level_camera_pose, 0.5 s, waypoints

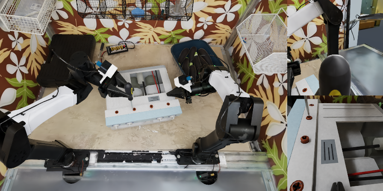R 126 653 361, -93 37 -4, -5 -3 100, 0. L -46 504 288, 89 0 -45, -45 1 -89, 27. Camera 834, 1 88 48, 100 -1 0
R532663340407537496495497600000 L489626322589500455455501411027

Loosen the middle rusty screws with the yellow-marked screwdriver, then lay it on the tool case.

R533668339410543493493500600000 L489629322589500455455498411000
